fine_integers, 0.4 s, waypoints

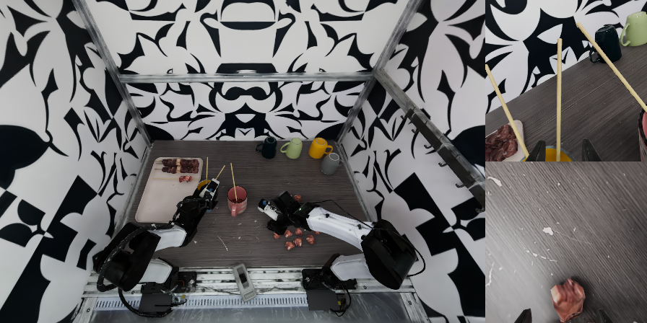R 213 -105 46, 23 34 -91, 82 -57 0, 51. L 345 148 149, 92 -37 -14, -40 -84 -36, 31. Camera -128 41 909, 62 -2 -78, -2 -100 1
21319,-10458,4561,-25638,-13435,-5480,5134,34458,14822,14934,22042,-8766,20529,3150

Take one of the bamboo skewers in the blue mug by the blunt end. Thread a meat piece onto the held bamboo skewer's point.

21312,-10484,4550,-25655,-13432,-5483,5158,34909,14028,17755,20804,-8798,21506,3164
